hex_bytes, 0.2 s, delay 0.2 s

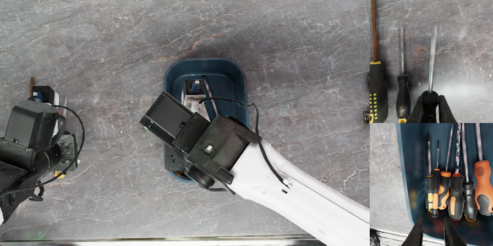R 5 685 57, -16 98 8, 99 16 4, 28. L -239 730 78, 1 94 34, 100 -2 1, 20. Camera 777, 0 99 16, 100 0 0

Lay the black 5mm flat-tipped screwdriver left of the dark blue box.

8017FD7FC800800800B437DB7FE85C82A79B80CFFF
